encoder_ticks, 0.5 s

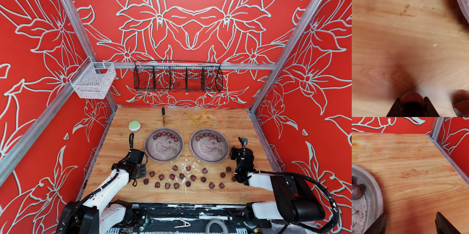R joints 4 83 17 42 20 2, 354 -333 76, 87 -27 -40, -25 -96 11, 57. L joints -12 65 30 -38 -7 -22, 212 271 30, 32 4 -95, 17 -98 2, 30. Camera -92 60 861, 66 0 -75, 1 -100 1
2098,2989,2238,2521,2271,2076,57,1907,2783,2387,1619,1969,1792,30

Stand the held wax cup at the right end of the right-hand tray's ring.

2095,2874,2218,2438,2124,2089,52,1927,2578,2372,1589,2004,1795,24
